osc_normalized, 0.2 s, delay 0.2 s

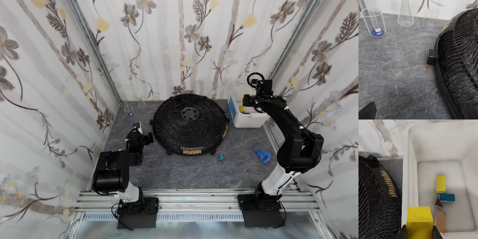R 503 -323 246, 74 -2 -68, -7 -100 -6, 24. L 393 320 91, 91 2 -42, 6 -100 7, 94. Camera -127 88 870, 62 0 -78, -3 -100 -2

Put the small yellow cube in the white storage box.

[0.004, -0.049, 0.009, -0.001, -0.013, -0.028, 1.00, 0.000, 0.000, 0.000, 0.000, 0.000, 0.000, -1.00]
